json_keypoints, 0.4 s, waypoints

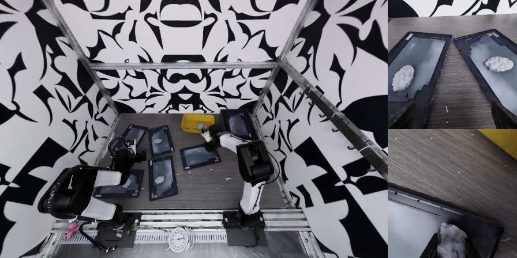R 410 -161 17, 30 23 -92, 53 -85 -4, 32. L 374 295 52, 88 -3 -47, -4 -100 -2, 94. Camera -49 -55 801, 62 -1 -78, -1 -100 1
{"right": {"points": [373.6, -189.4, 128.3, 396.1, -139.3, 18.5, 423.6, -183.5, 16.3]}, "left": {"points": [268.0, 298.0, 108.3, 371.5, 237.6, 50.7, 376.3, 351.9, 53.3]}}

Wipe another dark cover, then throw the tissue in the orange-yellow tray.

{"right": {"points": [341.4, -151.6, 123.1, 378.4, -119.1, 13.3, 388.5, -136.4, 13.4]}, "left": {"points": [268.0, 298.0, 108.3, 371.5, 237.5, 50.8, 376.4, 351.8, 53.3]}}
